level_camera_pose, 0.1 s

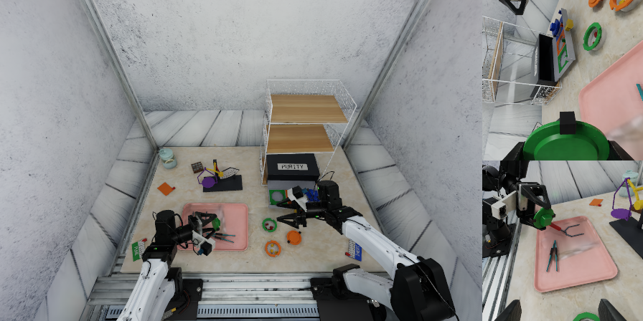R 143 695 354, -96 28 8, 14 19 97, 63. L -112 750 333, 83 30 47, -9 91 -41, 61. Camera 890, 0 75 66, 100 0 0
R536674338404528508514519597063 L472688333583530547491591459061

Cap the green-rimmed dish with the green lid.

R531673339402518505507513599062 L478681335592516537493597476055
